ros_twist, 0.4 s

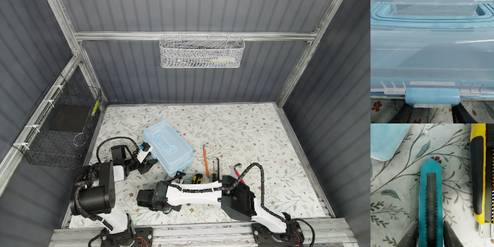R 151 117 17, 38 -16 -91, -40 -92 0, 29. L 336 225 54, 53 -71 -45, -80 -60 1, 46. Camera -120 84 879, 63 -3 -77, -4 -100 1

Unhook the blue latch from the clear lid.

right_twist: {linear: {x: 0.002, y: 0.001, z: 0.001}, angular: {x: 0.00, y: 0.00, z: 0.00}}
right_gripper: {position: 0.000}
left_twist: {linear: {x: 0.000, y: 0.000, z: 0.000}, angular: {x: 0.00, y: 0.00, z: 0.00}}
left_gripper: {position: 0.036}
